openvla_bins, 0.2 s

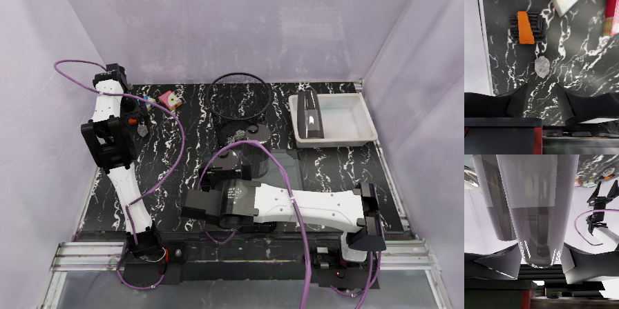R -18 11 661, -3 -47 88, -100 6 1, 76. L -378 -122 986, -7 30 95, 94 -31 16, 66. Camera 855, -2 -51 -86

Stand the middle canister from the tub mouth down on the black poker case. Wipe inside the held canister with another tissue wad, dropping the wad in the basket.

128 128 128 128 128 128 98 128 128 128 128 128 128 184
